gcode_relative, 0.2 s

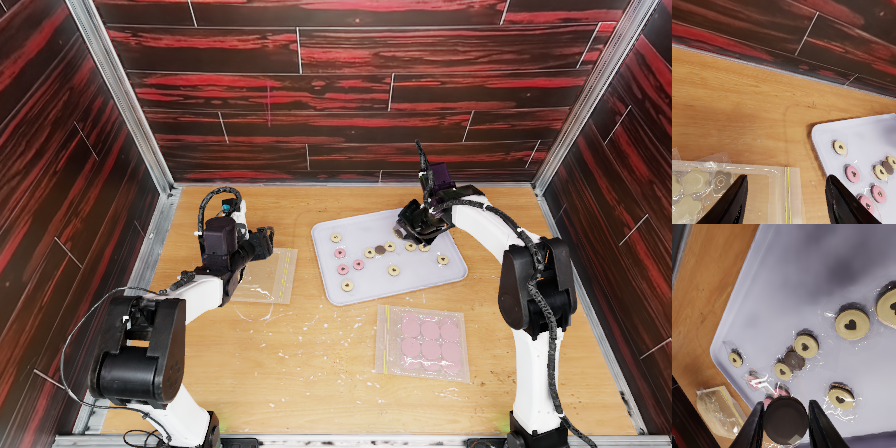R 488 -114 101, 32 39 -86, -53 -68 -51, 29. L 456 235 137, 85 -25 -46, -9 -93 35, 53. Camera -126 52 899, 63 0 -78, 0 -100 0

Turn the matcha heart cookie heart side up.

T1 G91 G1 X10.2 Y6.2 Z9.7 A17.4 B9.7 C-0.9 S25.9
T2 G91 G1 X29.0 Y-70.3 Z12.9 A-10.1 B-6.1 C-3.2 S54.1
